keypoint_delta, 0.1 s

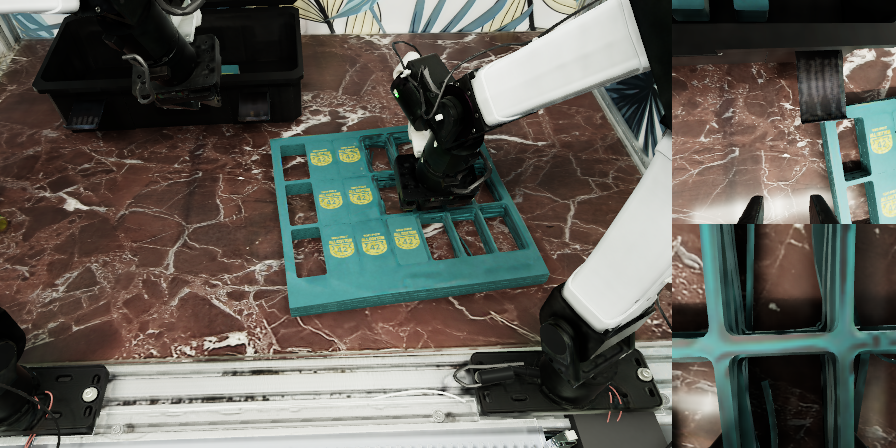R 132 549 482, -4 95 30, 99 0 14, 50. L -171 414 541, 16 89 44, 98 -17 0, 28. Camera 563, 1 78 62, 100 -1 0

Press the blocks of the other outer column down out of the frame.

R501500495539497514455500497 L529508498499500498514500497
